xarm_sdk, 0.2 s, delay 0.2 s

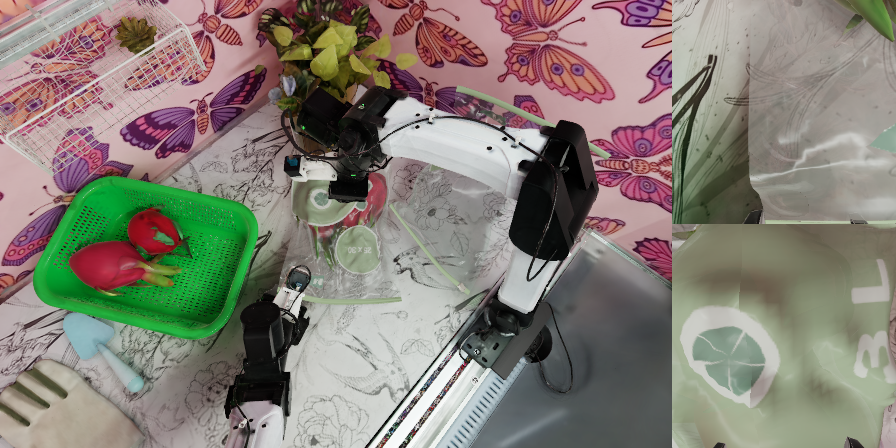R 389 -261 117, 16 -2 -99, 64 -76 12, 50. L 341 -39 31, 51 -58 -63, -85 -44 -29, 35. Camera 163 7 749, 27 -29 -92, -73 -69 1
right.set_servo_cartesian([388.7, -260.8, 116.9, 172.9, -6.4, 40.6])
right.set_gripper_position(465)
left.set_servo_cartesian([341.2, -39.3, 30.9, -155.5, -46.0, -81.2])
left.set_gripper_position(327)

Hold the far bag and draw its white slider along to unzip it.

right.set_servo_cartesian([369.4, -261.5, 94.1, 176.6, -1.7, 40.6])
right.set_gripper_position(464)
left.set_servo_cartesian([340.2, -39.9, 29.7, -155.3, -46.2, -81.3])
left.set_gripper_position(234)
